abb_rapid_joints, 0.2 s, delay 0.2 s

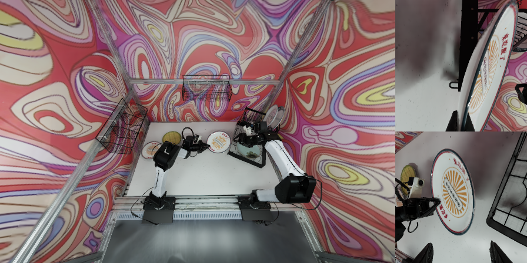R joints 1 81 73 -51 -29 21, 342 -219 229, 45 48 -75, -6 -82 -57, 60. L joints -27 122 58 46 48 -74, 387 -30 91, 23 -95 -23, 3 -23 97, 5. Camera -120 63 892, 64 -1 -77, 0 -100 0
T_ROB_R: MoveAbsJ [1.1,80.7,72.9,-50.8,-28.9,21.0], vmax, fine, tool0;
T_ROB_R: g_MoveTo 59.5;
T_ROB_L: MoveAbsJ [-26.8,122.3,57.5,45.6,48.4,-73.5], vmax, fine, tool0;
T_ROB_L: g_MoveTo 5.2;

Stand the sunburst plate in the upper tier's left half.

T_ROB_R: MoveAbsJ [1.2,80.7,73.1,-50.6,-29.2,21.4], vmax, fine, tool0;
T_ROB_R: g_MoveTo 59.6;
T_ROB_L: MoveAbsJ [-26.9,121.3,58.4,51.2,50.3,-73.5], vmax, fine, tool0;
T_ROB_L: g_MoveTo 0.0;
